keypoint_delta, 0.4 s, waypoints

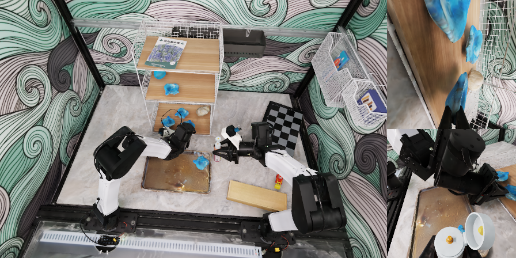R 97 734 397, -93 32 16, 23 21 95, 28. L -29 840 565, 16 53 84, 13 -85 51, 5. Camera 894, 1 83 56, 100 -1 0

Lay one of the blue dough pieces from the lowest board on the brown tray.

R500500500506506526494494473 L402493420606491452600484463
